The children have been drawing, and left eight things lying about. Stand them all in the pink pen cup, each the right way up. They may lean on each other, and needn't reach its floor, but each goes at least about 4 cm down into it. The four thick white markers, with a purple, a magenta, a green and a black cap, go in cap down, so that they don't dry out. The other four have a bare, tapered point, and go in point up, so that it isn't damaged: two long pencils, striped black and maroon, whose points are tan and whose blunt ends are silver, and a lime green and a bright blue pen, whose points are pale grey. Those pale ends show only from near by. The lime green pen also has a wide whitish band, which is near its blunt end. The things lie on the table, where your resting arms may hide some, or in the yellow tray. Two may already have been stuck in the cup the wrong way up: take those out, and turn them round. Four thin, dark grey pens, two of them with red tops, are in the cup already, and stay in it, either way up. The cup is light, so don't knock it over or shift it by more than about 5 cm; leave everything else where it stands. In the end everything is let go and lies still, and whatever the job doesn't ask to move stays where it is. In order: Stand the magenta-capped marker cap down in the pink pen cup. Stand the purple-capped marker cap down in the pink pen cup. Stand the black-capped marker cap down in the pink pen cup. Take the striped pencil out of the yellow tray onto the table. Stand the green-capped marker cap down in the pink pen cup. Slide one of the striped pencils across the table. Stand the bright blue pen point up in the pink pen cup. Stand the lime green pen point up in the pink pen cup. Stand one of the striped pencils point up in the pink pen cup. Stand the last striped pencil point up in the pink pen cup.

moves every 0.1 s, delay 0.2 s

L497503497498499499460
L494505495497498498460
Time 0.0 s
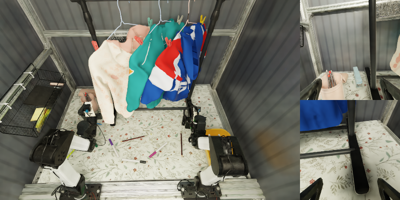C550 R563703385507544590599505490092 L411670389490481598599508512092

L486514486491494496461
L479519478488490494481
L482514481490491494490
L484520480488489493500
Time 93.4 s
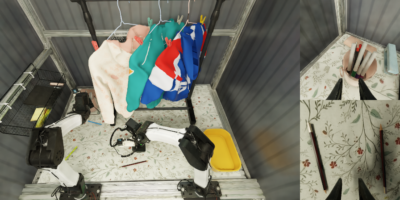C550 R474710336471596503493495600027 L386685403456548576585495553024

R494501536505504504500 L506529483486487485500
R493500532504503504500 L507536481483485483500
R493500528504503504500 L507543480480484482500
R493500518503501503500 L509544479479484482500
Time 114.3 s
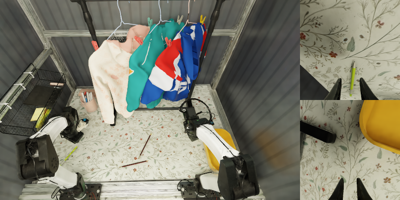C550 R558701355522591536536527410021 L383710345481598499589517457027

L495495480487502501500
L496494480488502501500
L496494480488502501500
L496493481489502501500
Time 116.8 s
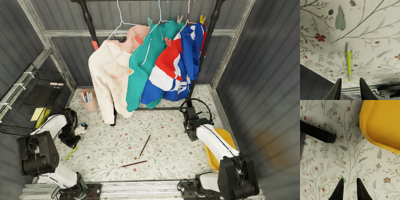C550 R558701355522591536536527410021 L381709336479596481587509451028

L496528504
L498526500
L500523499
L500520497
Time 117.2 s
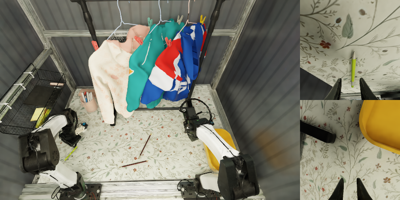C550 R558701355522591536536526410021 L379713339479596483587511452028

L501520496
L501521495497500499500
L501518494497500499500
L501518494497500499500
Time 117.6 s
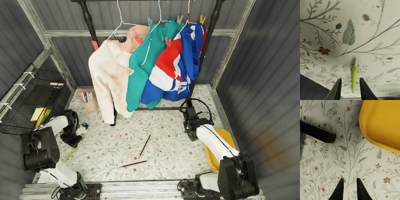C550 R558701355522591536536526410021 L379716340479596484587511452028

L502518494497500499500
L502517494497500499500
L502515493497500499500
L502512493497500499500
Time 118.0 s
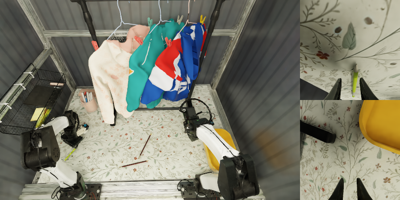C550 R558701355522591536536526410021 L379718341479596485587512452028

L502511493496500499500
L502511493496500499500
L502511492496500499500
L502509493497500499500
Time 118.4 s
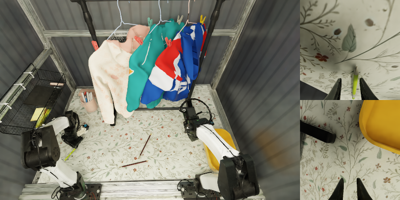C550 R558701355522591536536526410021 L379719341479596485587512452028

L501505495
hold
hold
hold
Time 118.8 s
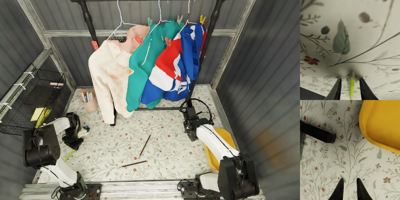C550 R558701355522591536536526410021 L379722339479596482587510452028

L500501500500500500473
L500501500500500500472
L500500500500500500489
L500500500500500500494
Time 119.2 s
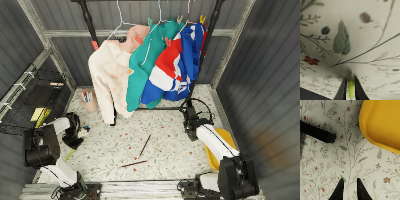C550 R558701355522591536536526410021 L379722339479596482587510452009

L500500500500500500494
L500500500500500500494
L500492500
L499484500
L506465505503499500494
L512447512507498501494
L516438525515495502494
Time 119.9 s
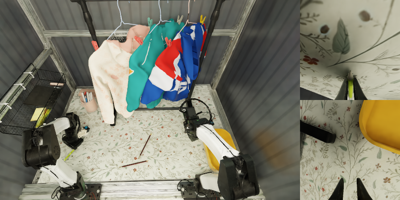C550 R558701355522591536536526410021 L379721338480596481587509452007

L519439532521491501493
L518449533522488499493
L516456533523487498493
L513459536525487497493
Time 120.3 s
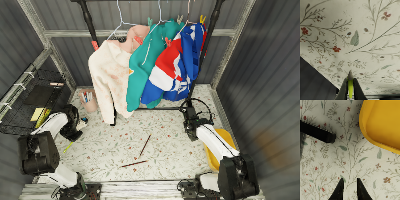C550 R558701355522591536536526410021 L382706346477597494588519457007

L512458539527487497493
L509456544530487497493
L508453549532487497493
L507452551533487497493
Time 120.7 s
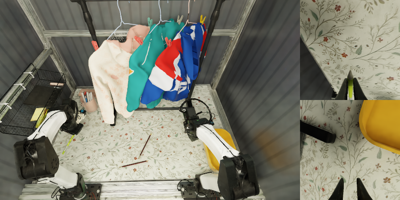C550 R558701355522591536536526410021 L384697354478597510593524472007

L506450552534487496493
L506448552534488496493
L505446552535488496493
L504442553536488496493
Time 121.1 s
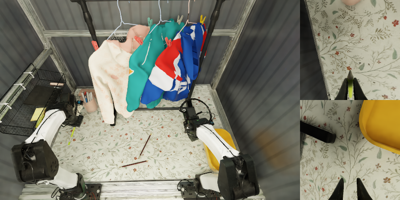C550 R558701355522591536536526410021 L385690366477593530596527489007

L503440553537488496493
L502437554537488496493
L501435554538488496493
L500433553538488497493
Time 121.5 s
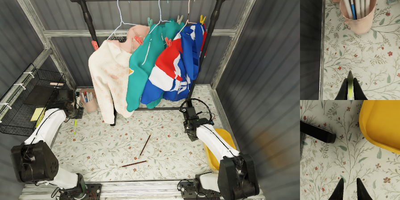C550 R558701355522591536536526410021 L385682378475584549597525506007

L499434552537487497493
L499435552537487497493
L498435552537487496493
L499447538529491497493
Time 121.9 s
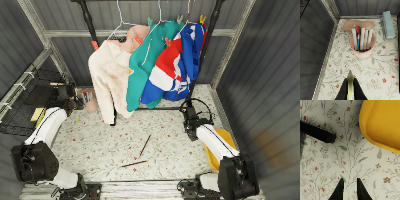C550 R558701355522591536536526410021 L385671390471569566596518523007

L500456526522494498493
L501463516516496499493
L502467512513498499493
L503469511512499500493
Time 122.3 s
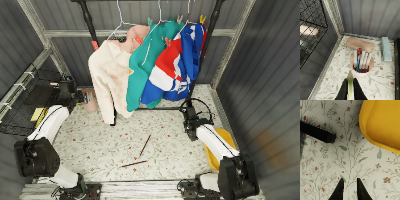C550 R558701355522591536536526410021 L384664399466557575593511534007

L504471510511499500493
L503475509509500500493
L502483505506500500493
L500491501503500500493
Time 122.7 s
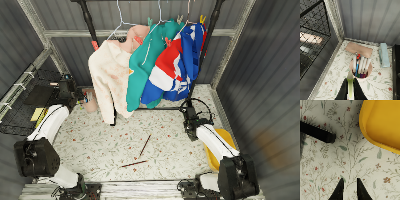C550 R558701355522591536536526410021 L384659401465552578593509535007

L500498499
hold
hold
hold
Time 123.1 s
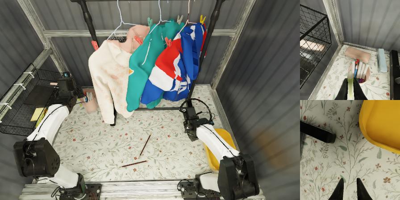C550 R558701355522591536536526410021 L385656402465548580593507536007

hold
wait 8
L500502499
L500503499
L500503499
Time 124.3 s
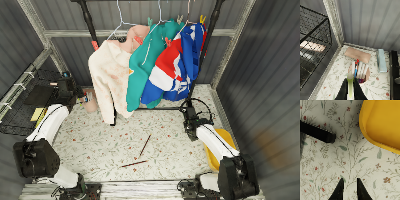C550 R558701355522591536536526410021 L385656402465548581593507536007

L498501511499499500493
L497499523
L495498538500497499493
L493501547499497499493
L492506549498496499493
L492516545497496499493
L492523541497496499493
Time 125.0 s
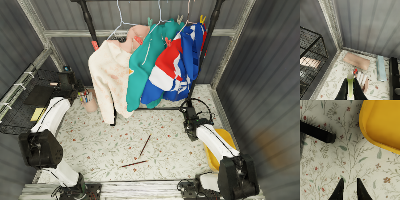C550 R558701355522591536536526410021 L383653413464547581593506537007

L494537524497496499493
L497545510497497499493
L498546500
L499542499
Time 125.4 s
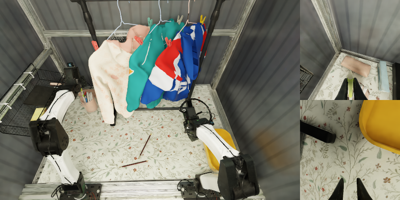C550 R558701355522591536536526410021 L382659423463549579592507539007

L500526501503499500493
L500514502506499500493
L500507503506499500493
L500506502506499500493
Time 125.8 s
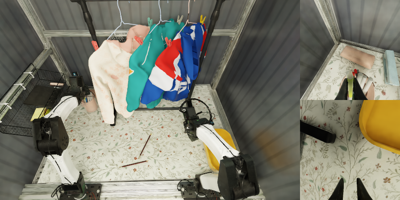C550 R558701355522591536536526410021 L382674420463554576592508539007

L500503502505499500493
L500500502505499500493
L500499502505499500493
L500500502504499500493
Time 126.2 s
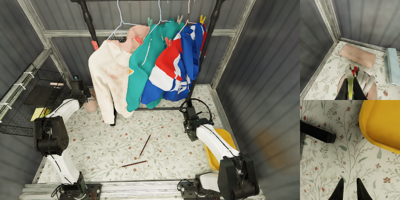C550 R558701355522591536536526410021 L382679420463553576592508539007

L501502501504499500493
L501502501504499500493
L501501501503499500493
L500497502503499500493
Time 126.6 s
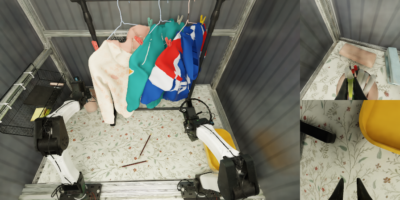C550 R558701355522591536536526410021 L382681419463552577592507540007

L500494502503499500493
L500495502503499500493
L500495502503499500493
L500495502503499500493
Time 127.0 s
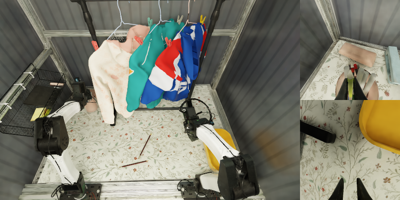C550 R558701355522591536536526410021 L382682419463552577592507539007

L500496501
L500497501
hold
hold
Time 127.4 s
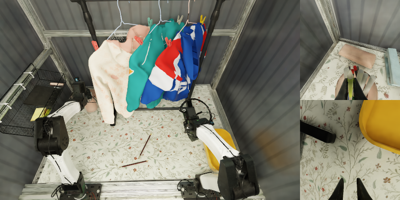C550 R558701355522591536536526410021 L382681420462550578591507540007

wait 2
L500499500500500500514
L500500500500500500514
L500500500500500500512
hold
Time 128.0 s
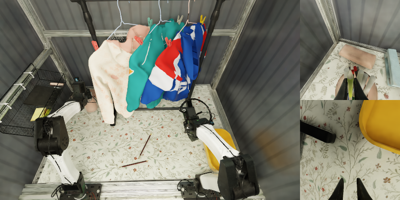C550 R558701355522591536536526410021 L382681420462550578591506541014

hold
hold
L502495496
L504489493
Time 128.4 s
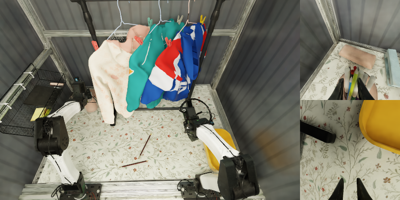C550 R558701355522591536536526410021 L382681420462549578591506541020

L510478478499501500508
L514471465496501500508
L516477456493502499500
L516486454491502499500
L514502453488503499500
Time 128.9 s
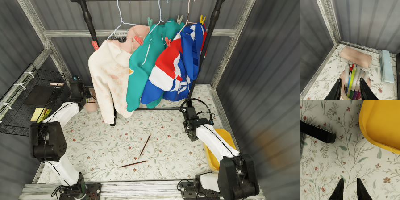C550 R558701355522591536536526410021 L386671414463547580592505539028

L509516466487502499500
L510519467486503499500
L513516464486503498500
L517514456486505498500
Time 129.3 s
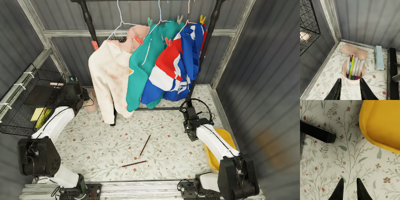C550 R558701355522591536536526410021 L390663402465549580593506537028

L513510466489504498500
L513510466489504498500
L516515464487504498500
L520519457485506498500
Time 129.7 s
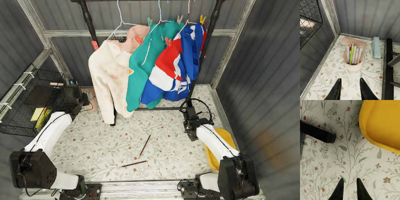C550 R558701355522591536536526410021 L394661391468554578594507534028

L515517466487505498500
L514516465487504498500
L516518463486505499500
L522519457485506499500
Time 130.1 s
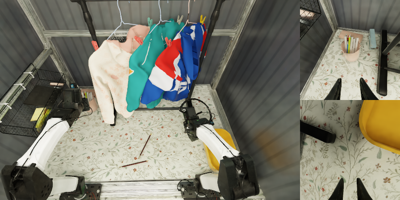C550 R558701355522591536536526410021 L399661381472559576595508529028

L515517465487504499500
L514517465487504499500
L515520463486504500500
L520521457485505500500
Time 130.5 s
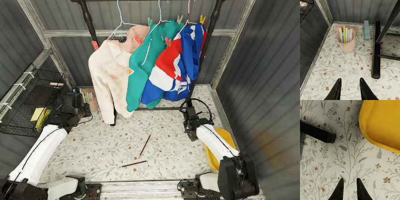C550 R558701355522591536536526410021 L405660371478564574597508523028

L514518466487503500500
L513518466487503501500
L516520465486504502500
L522520460485506502500
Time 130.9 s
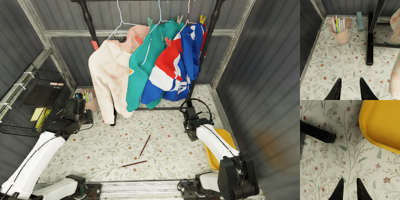C550 R558701355522591536536526410021 L412661361484569571599507516028

L514518468487503502500
L514519471487502503500
L519521472487503504500
L527521470486506504500
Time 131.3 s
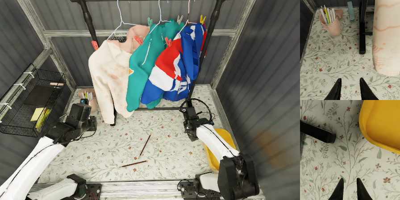C550 R558701355522591536536526410021 L420663352490574567599507507028

L517517477488503504500
L517518482489502504500
L522518485489503504500
L531520485489505504500
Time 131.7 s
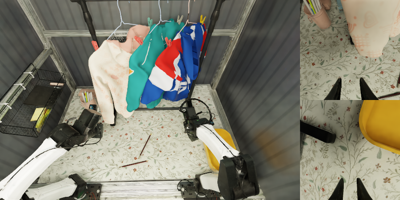C550 R558701355522591536536526410021 L429667344495579561600508498028

L522515489491503504500
L522516492491503504500
L525516495491503504500
L533520495490505504500
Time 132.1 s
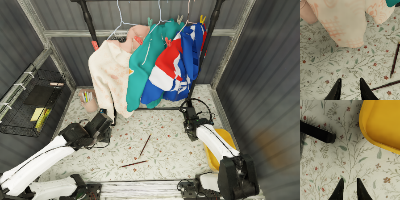C550 R558701355522591536536526410021 L439672341499583556599508490028

L525518495491504504500
L525519498492503503500
L529519500492504502500
L538524502490506502500
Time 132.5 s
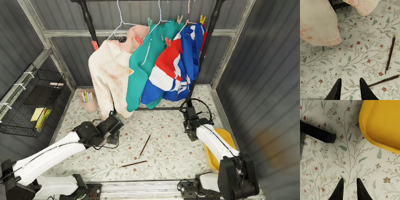C550 R558701355522591536536526410021 L447677339499586550598510484028

L529520501491504502500
L528521502491504501500
L530522503491505501500
L537527504490506501500
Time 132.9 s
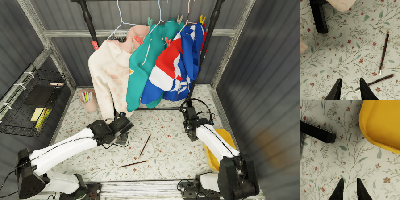C550 R558701355522591536536526410021 L457682340500589545597510478028

L529524502491505502500
L528525503491506502500
L529525505491506502500
L535529507490507502500
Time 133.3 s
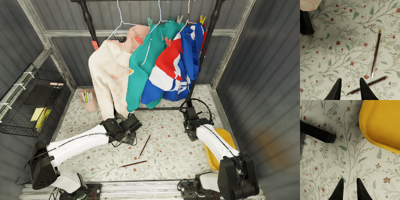C550 R558701355522591536536526410021 L466689342503592539596508474028

L526526503491507503500
L525527504491507503500
L526526506491507502500
L530529509490508502500
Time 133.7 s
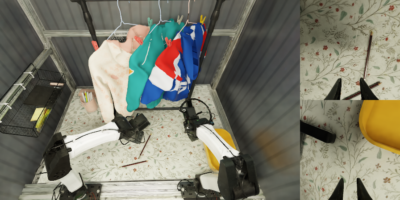C550 R558701355522591536536526410021 L475695345505594534595506470028

L523528506490507503500
L517526504491506503500
L513522504492505503500
L512520504492505503500
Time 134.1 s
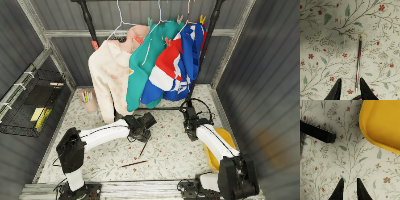C550 R558701355522591536536526410021 L484701348508596528593503464028

L509521503493505503500
L505520502493504504500
L503519502493503504500
L503518503493503504500
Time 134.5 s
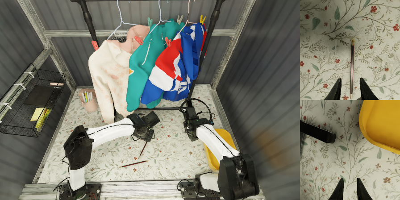C550 R558701355522591536536526410021 L489704349510596525592501461028

L501519503493502504500
L500520502493502505500
L498519501493502505500
L497517500494502505500
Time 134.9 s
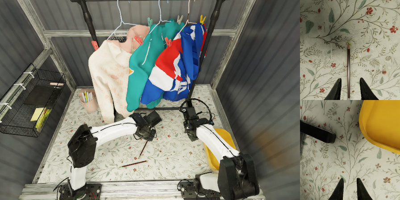C550 R558701355522591536536526410021 L492705351511597523591499459028

L494515499494502505500
L493514499494501505500
L493514499495501505500
L493514498495501505500
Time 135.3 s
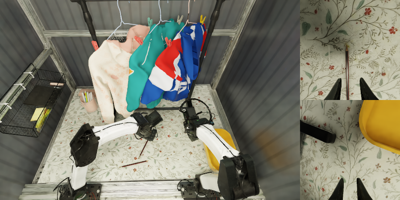C550 R558701355522591536536526410021 L493706351512597523591499458028

L492514497495501505500
L494509497496501504500
L497503498
hold
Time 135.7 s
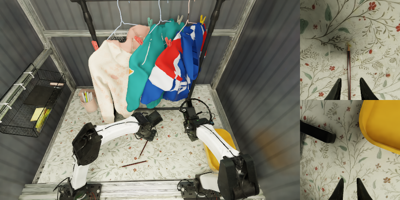C550 R558701355522591536536526410021 L492709351508598519591501457028

hold
hold
hold
L501510503500499499500
